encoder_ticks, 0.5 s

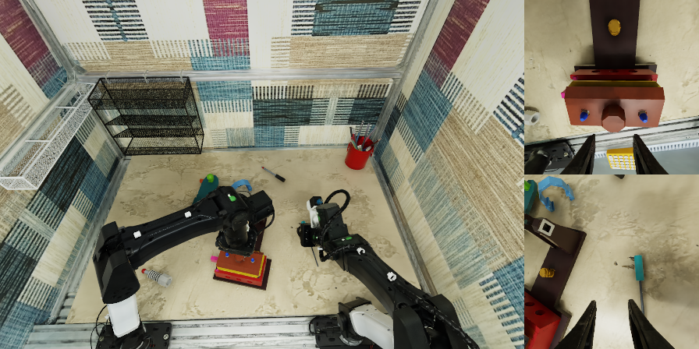R joints 16 62 29 -16 -9 15, 277 -203 94, 58 32 -75, 15 -95 -29, 35. L joints -58 108 99 -81 -1 -44, 187 5 156, 0 2 -100, -25 -97 -1, 38. Camera -122 -65 881, 63 0 -77, -3 -100 -2
2225,2754,2380,1869,1946,2221,35,1383,3278,3175,1123,2038,1545,38

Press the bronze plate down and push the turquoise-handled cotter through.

2230,2745,2209,2112,2065,2121,34,1383,3278,3175,1123,2038,1545,37
